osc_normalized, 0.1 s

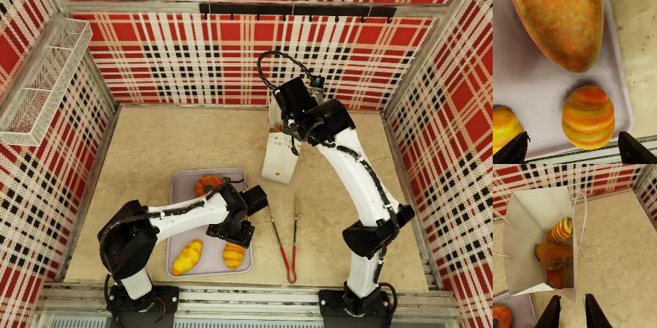R 395 -141 350, 67 -20 -72, -29 -96 0, 22. L 168 58 76, -3 3 -100, -30 -95 -2, 81. Camera -125 15 970, 53 0 -85, 2 -100 1

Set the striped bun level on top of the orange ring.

[0.000, 0.000, 0.000, 0.000, 0.000, 0.000, 0.52, -0.011, -0.006, -0.002, 0.003, 0.000, 0.013, -0.72]
